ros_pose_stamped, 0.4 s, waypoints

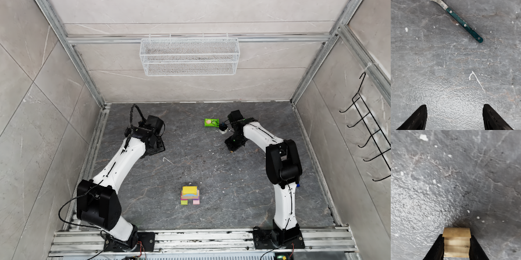R 428 -162 20, 11 9 -99, 61 -80 0, 28. L 350 228 149, 31 12 -94, 35 -94 -1, 61. Camera -86 39 964, 55 -1 -83, -2 -100 0
right_pose: {position: {x: 0.4282, y: -0.1619, z: 0.0200}, orientation: {x: -0.945, y: -0.319, z: -0.067, w: 0.024}}
right_gripper: {position: 0.0284}
left_pose: {position: {x: 0.3497, y: 0.2279, z: 0.1494}, orientation: {x: -0.970, y: -0.174, z: -0.165, w: 0.034}}
left_gripper: {position: 0.0605}

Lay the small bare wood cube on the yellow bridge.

right_pose: {position: {x: 0.4148, y: -0.1497, z: 0.0727}, orientation: {x: -0.945, y: -0.320, z: -0.066, w: 0.024}}
right_gripper: {position: 0.0070}
left_pose: {position: {x: 0.3494, y: 0.2280, z: 0.1491}, orientation: {x: -0.970, y: -0.176, z: -0.164, w: 0.034}}
left_gripper: {position: 0.0601}
